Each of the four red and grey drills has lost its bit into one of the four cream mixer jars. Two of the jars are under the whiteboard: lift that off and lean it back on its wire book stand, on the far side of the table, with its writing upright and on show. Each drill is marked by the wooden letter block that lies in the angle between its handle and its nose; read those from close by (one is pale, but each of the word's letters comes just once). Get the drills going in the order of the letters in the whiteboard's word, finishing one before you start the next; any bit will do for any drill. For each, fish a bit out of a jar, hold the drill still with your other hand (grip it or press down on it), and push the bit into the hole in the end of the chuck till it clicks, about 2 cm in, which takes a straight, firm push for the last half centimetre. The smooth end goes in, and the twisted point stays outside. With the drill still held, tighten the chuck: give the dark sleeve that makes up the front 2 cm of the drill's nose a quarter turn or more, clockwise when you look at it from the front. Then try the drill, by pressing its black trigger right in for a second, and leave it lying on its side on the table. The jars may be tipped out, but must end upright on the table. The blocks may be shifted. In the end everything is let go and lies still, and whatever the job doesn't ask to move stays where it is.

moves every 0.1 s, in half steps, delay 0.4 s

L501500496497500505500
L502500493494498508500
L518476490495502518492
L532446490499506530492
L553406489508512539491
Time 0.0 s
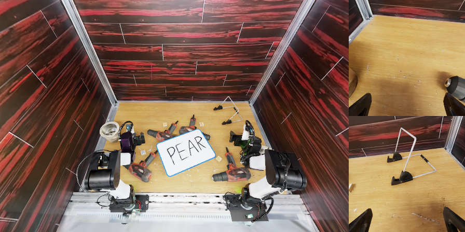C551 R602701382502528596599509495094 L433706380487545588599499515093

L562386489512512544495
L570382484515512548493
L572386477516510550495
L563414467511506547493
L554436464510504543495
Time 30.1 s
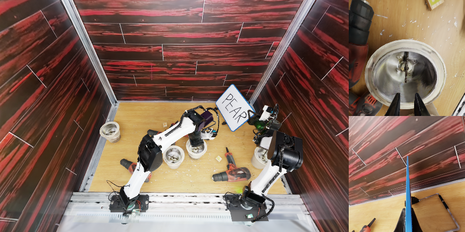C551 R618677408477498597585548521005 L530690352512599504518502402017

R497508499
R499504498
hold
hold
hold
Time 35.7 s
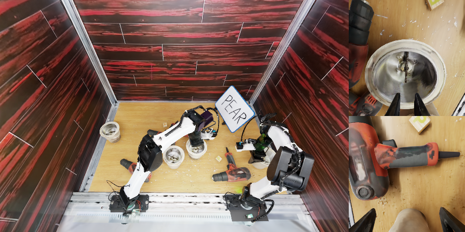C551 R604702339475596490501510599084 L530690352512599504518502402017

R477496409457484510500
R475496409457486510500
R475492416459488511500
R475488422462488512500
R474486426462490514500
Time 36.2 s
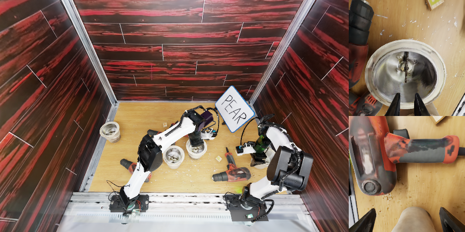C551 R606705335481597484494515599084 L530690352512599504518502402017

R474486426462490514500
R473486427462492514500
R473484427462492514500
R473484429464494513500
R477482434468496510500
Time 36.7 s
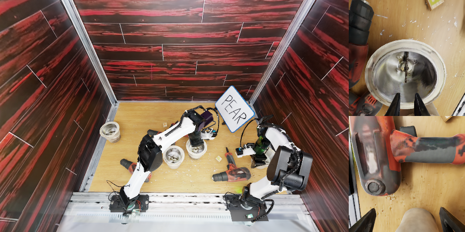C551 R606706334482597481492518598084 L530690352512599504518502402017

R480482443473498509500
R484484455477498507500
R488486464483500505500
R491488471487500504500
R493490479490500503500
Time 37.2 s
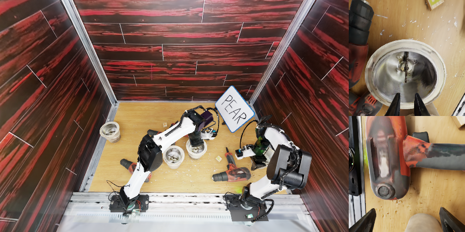C551 R604706330480594473489525596085 L530690352512599504518502402017

R496494487494500502500
R498496494
hold
hold
hold
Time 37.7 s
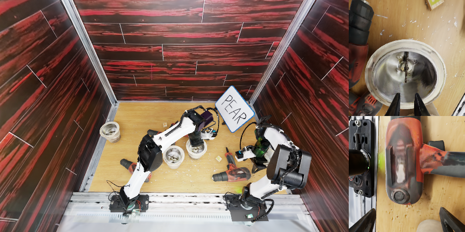C551 R603704325478591466487532594085 L530690352512599504518502402017

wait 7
R504504507505500496500 L503502501
R505508509508500493500 L503502503502504499500
R504516507519498486500 L504510505501508497500
R501524504527498481500 L507518508501510497500
R497530499531498478500 L507528508501510497500
R496536501531498480500 L507536508501510497500
R499544503522500484500 L508544506499508498500
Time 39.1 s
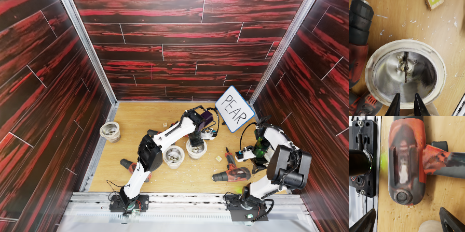C551 R603704324479591466487532594085 L530690352513599504517502401017

R500550506516502491500 L508546506501506497500
R503548510511504494500 L510544505
R503544510507504496500 L508544504499502498500
R504530513507504496500 L508526504
R502524512505504496500 L509522503
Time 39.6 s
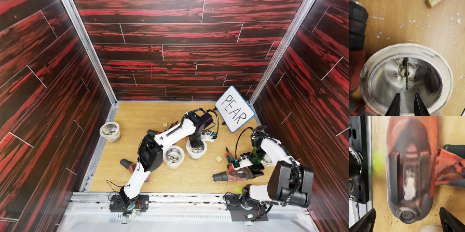C551 R601710320489597477484521596085 L531695352513599504512503401017

R501522510504504499500 L506528500
R500524506 L504532499
R501522504 L503532497
R500518506 L506524498
R500514506 L503524497
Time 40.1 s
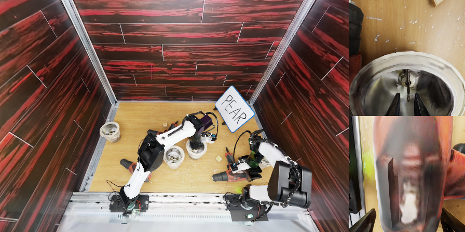C551 R601716319491597479485519597085 L531700353513599505511503401017

R500514506 L503522497
R502512506 L498524494497500503500
R500508506 L496524495495500504500
R500506506 L494524495495500504500
R500506506 L494524495495500504500
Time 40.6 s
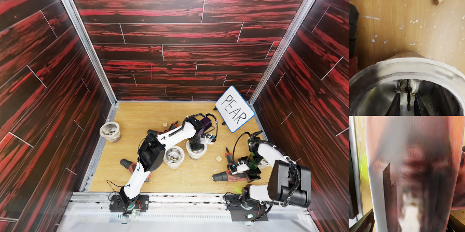C551 R600719318491597479485519597085 L532704353513599505511503401017

R500506506 L496524493495500504500
R500506506 L496524493495500504500
R501504504 L498524492495500504500
R501502502500502500460 L496524495495500504483
R500502500500502500460 L496524495495500504483
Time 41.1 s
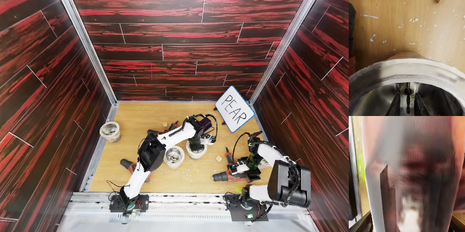C551 R600719318491597480485519597085 L531704353513599504511503401017

R498500501500502500460 L496522495495500504495
R499500503500502500460 L498520494
R499502503500502500460 L498520494
L498520494
L499520496
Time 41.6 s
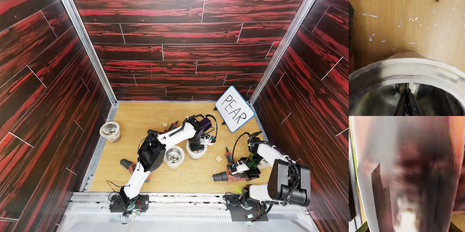C551 R601720318491598480486519597068 L531705353513599504511503401003

L499518496
L499518496
L499518496
L499518496
L499518496
L499518496
L499518496
L499518496
L499518496
L499518496
L499518496
L499518496
L496516495495500504497
L494514494495500506497
R500500500 L488502489494500506497
L485490486490500509497
L486470488492500509497
L486456488492500509497
L486446488494500506497
L486440490
L495436497501500497497
L501440502505502494497
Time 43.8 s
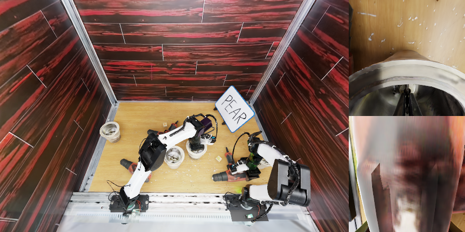C551 R601720318491598480486519597068 L531705352511599502511501401003

L504444505506502494497
L506446506506502492497
L507446508508500491497
L507446508508500491497
L505452509506500494497
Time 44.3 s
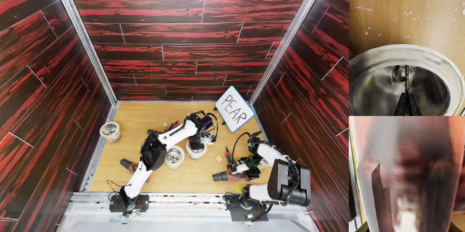C551 R601720318491598480486519597068 L530700351508600499511498401003

L504454507506500494497
L504460507506500494497
L501466504505500494497
L501466504505500494497
L501466504505500494497
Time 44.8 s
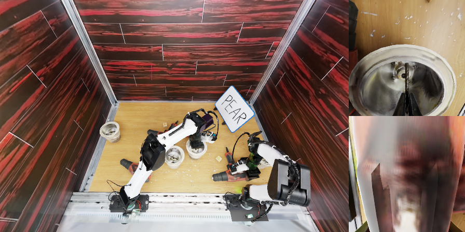C551 R601720318491598480486519597068 L531697352509600500511499401003

L502468506505500494497
L501472504505500496497
L499480503
L498486501
L498488501
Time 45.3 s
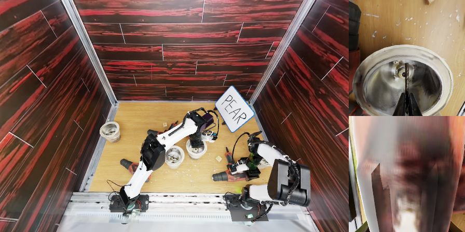C551 R600720318491598480487519597068 L531695352510599501511499401003

L499488503
L499488503
L499488503
L499490503
L499492503
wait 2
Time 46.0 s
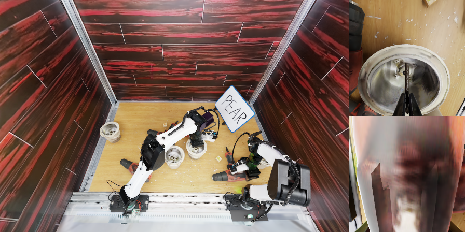C551 R600720318491598480487519597068 L531694352511599501511500401004

L501504502
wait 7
L503500497499500498497
L505496494501498497497
L519480475506494492497
L532466454510492486497
L541468432515492481497
L552474418515492476497
L550488427515492476497
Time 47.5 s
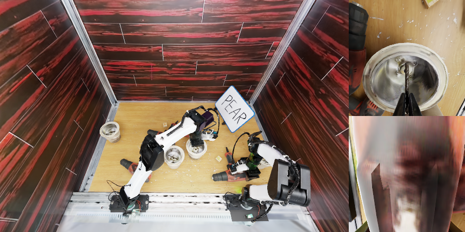C551 R600720318491597480487519597068 L531692352512599503511501401004

L544514440515490476497
L537536444515488476497
L530548444514488477497
L530552450515488474497
L532552454516490472497
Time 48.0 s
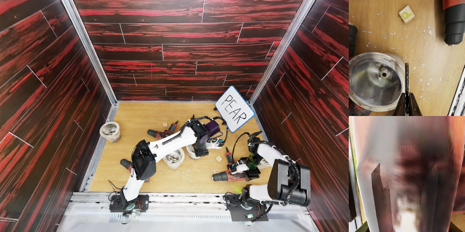C551 R600720318491597480487519597068 L537687337521597510510508401004

L530556455516490472497
L528538474514490477497
L526536477512490477497
L524534476510492480497
L512542471509494482497
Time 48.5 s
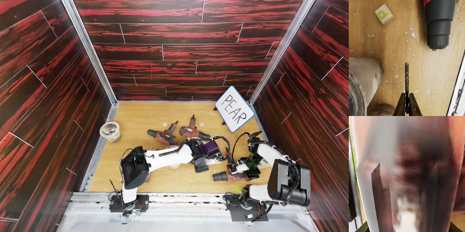C551 R600720318491597480487519597068 L538700323528595516512513402004

L510538472508494485497
L514526479506494486497
L512516486505494488497
L509512489503496491497
L502516487502496493497
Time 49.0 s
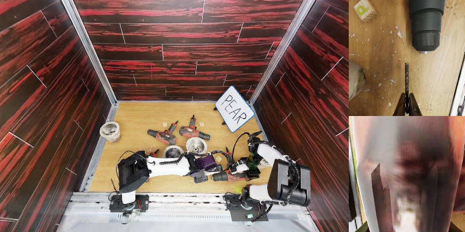C551 R600720318491597480487519597068 L538710316533592521514517403004

L498518486
L496518487
L498518488501498497497
L498518488
L499514490
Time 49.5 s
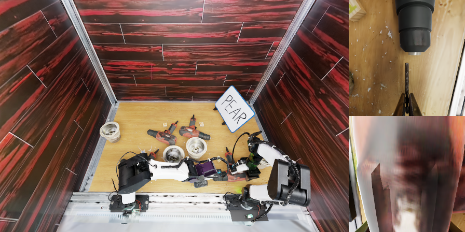C551 R600720318491597480487519597068 L539714313536591523514519403004

L497514490
L496512493
L496512495
L497510497
L497510497
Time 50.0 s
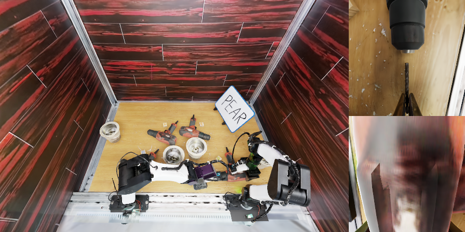C551 R600720318491597480487519597068 L539715311536590523514519403004

L497510497
L497508497
L499504498
hold
hold
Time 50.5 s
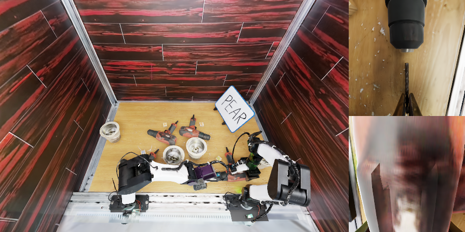C551 R600720318491597480487519597068 L538716311536590523514519403004

hold
hold
hold
hold
L500500500
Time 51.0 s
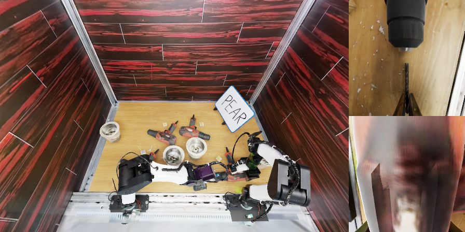C551 R600720318491597480487519597068 L538717311537590524516519403004

L504500501
L507498502
L511498503
L516498505
L519496507
L521498506
L514504504
L506510505
L503512503
L503510503
L504508501
L502504499
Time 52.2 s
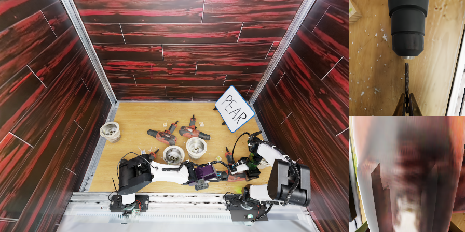C551 R600720318491597480487519597068 L541715311539589524516519403004

hold
hold
hold
hold
hold
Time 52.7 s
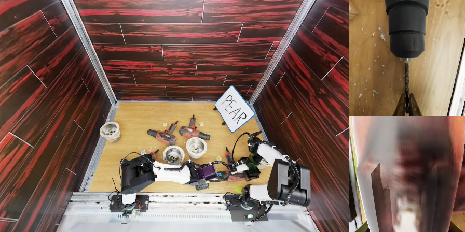C551 R600720318491597480487519597068 L541716311537590524516519403004

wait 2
L503500501
L504500501
L504500501
L504500501
L504500501
L506500500501502502497
L506500500
L509500501
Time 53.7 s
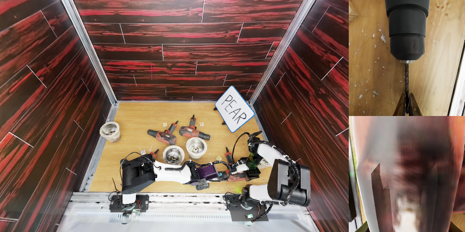C551 R600720318491597480487519597068 L542716311537590524516519403004

L511500503
L516500503
L514500504
R497500499499500503490 L516494503501502496497
R495500497 L520490504502502493497
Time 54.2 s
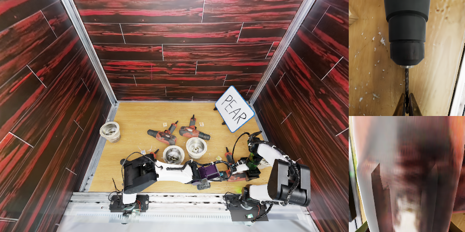C551 R600720318491597480487519597068 L543716312536590523515519403004

R492500496499500504490 L524488503503502489497
R490500495 L528486504502502487497
R492500494 L527486506502500487497
R492500494 L527486506504500486497
R492500496 L523488505503500491497
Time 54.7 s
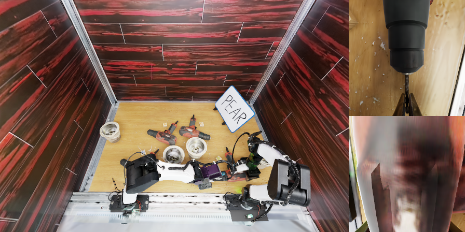C551 R600720318491597480487519597068 L545716312536591523515519403004

R495500497 L516492505504500492497
R497500499499500503490 L512496505503500495497
L509496503
L511496503
L511496503
L511496503
L511496503
L511496503
L509496503
L509496503
L509496503
L509498503
L509496503
L509496503
L509498503
L509496503
L509498503
L509498503
L509498503
L509498501
L507496502
L507496502
L506498500
L506498500
L506496500
L506498500
L506496500
L506498500
L506498500
R497500499 L506496500
R500500500500500500490 L506496500
L506498500
L504498501499502498497
L503500501
L503500501
R490500495499500504490 L527484504500502487497
R482500491497500509490 L550466505501504477497
R474498485494502514490 L573448506503504463497
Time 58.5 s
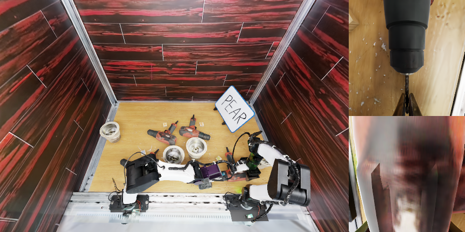C551 R601720318491597480487519597068 L545716312536590524515520403004

R465498482493502519490 L595428509506504452497
R465498482493502519490 L595428509506504452497
R465498482493502519490 L593428510506504452497
R465498482493502519490 L592428513506504454497
R465498482493502519490 L592428513506504454497
R465498482493502519490 L592428513506504454497
R472498484494502514490 L575442510502502461497
R477498488495500512490 L559454508503502470497
R482498489497500509490 L551462507502502474497
R482498489497500509490 L550462505500502475497
R484500490497500509490 L542468506502502479497
R487500494498500507490 L535474504501502483497
R489500493498500507490 L530478501500502485497
R490500495 L525482500500502487497
R492500496499500504490 L519486500499500490497
R492500496 L515490500498500492497
R495500497499500503490 L510494499498500494497
R495500497 L508496498497500497497
R495500497 L508496499
R495500497 L508496499
R495500497 L508496499
R495500497 L508496499
R495500497 L508494498
R495500497 L508494499
R495500497 L508496498
R495500497 L508494499
R495500497 L508496499
R495500497 L508496498
R495500497 L508494499
R495500497 L508496498
R495500497 L508496498
R497500499501500502490 L504498501499500498497
R500500500 L501500502500500500497
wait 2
L502500499500500500517
L502498499500500500517
L499500498498500501513
L475508493495500512500
L466514492495500516500
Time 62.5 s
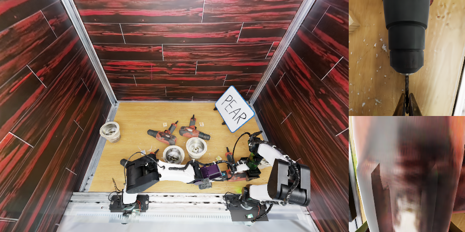C551 R601720318491597480488519597068 L545716313537590525514521403005

L465514490495500518500
L468512491494500514500
L474510491495502512500
L483506493495502504500
L487506494496502499500
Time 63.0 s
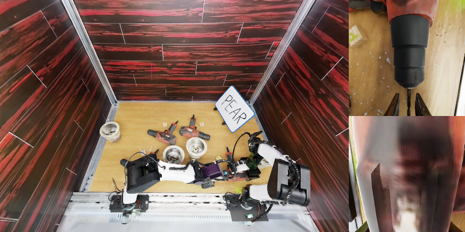C551 R601720318491597480488519597068 L550715314543586526516522404019

L488506495494502495500
L484510497493502492500
L482508497493502490500
L485500499494502487500
L493490498495504485500
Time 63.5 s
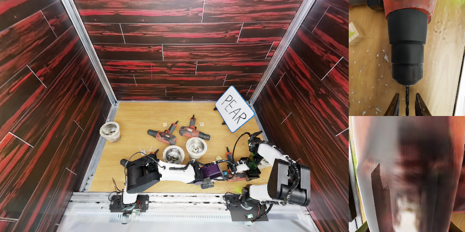C551 R601720318491597480488519597068 L549715313542587525515521403019

L496486499495504483500
L496488499495504483500
L493490498495504485500
L492492496495504485500
L494490495495504483500
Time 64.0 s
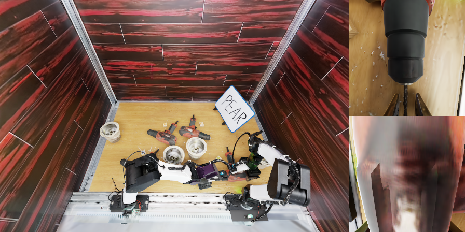C551 R601720318491597480488519597068 L548718313548585522515516403019

L495490497495504483500
L495490497495504483500
L495488497495504483500
L494488495495504483500
L497488497495504483500
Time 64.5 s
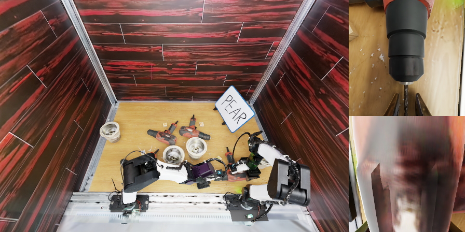C551 R601720318491597480488519597068 L548719313556581519515512402019

L497488497494504481500
L497488497494504481500
L494490495494504481500
L494490495495504483500
L494492495495502485500
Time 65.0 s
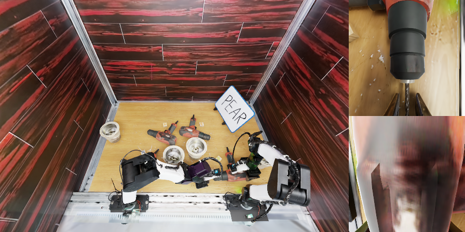C551 R601720318491597480488519597068 L548720313563576516515508402019

L495496497494502489500
L495502497496500493500
L495508497494500495500
L492516496
L485526492494500506500
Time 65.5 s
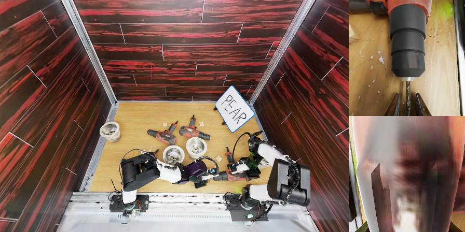C551 R601720318491597480488519597068 L548720313570570514515505401019

L477534493493500511500
L472536490492500513500
L470536491492500513500
L467540489490500516500
L463544489491500518500
